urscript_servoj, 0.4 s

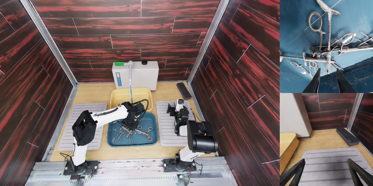R joints -8 90 18 58 -5 3, 384 -339 114, 97 -4 -25, -6 -100 -7, 95. L joints -54 117 92 -67 0 -21, 229 2 72, -2 3 -100, -54 -84 -1, 35. Camera -125 -57 894, 63 -1 -77, -3 -100 0
servoj([-0.1328, 1.5638, 0.3084, 1.0102, -0.0807, 0.0544]) # right
rq_move(0) # right
servoj([-0.9368, 2.0376, 1.6036, -1.1668, -0.0014, -0.3642]) # left
rq_move(160) # left

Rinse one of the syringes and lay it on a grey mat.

servoj([-0.9355, 2.0564, 1.5277, -1.0454, -0.0011, -0.3589]) # left
rq_move(158) # left
